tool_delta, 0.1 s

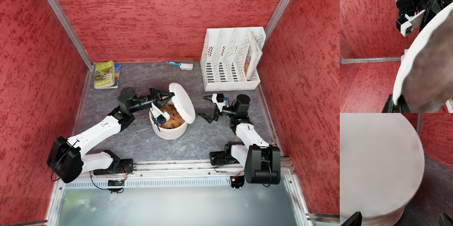R 156 765 439, -94 9 33, 33 -1 94, 89. L 1 640 421, 95 1 31, -2 100 3, 3. Camera 957, -1 89 46, 100 1 0

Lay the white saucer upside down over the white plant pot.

R500500500500500500500 L501518500496501498497
